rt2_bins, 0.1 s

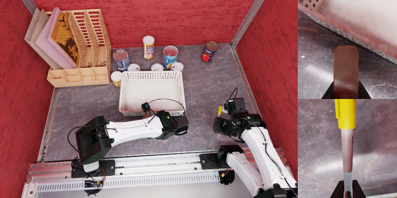R 141 -298 66, 21 5 -98, -31 -94 -12, 10. L 173 26 85, 45 24 -86, 43 -90 -2, 27. Camera -81 43 853, 46 -2 -89, -6 -100 -1

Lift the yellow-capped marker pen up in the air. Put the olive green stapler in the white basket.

0 131 132 132 130 120 134 254 131 130 136 128 129 123 242
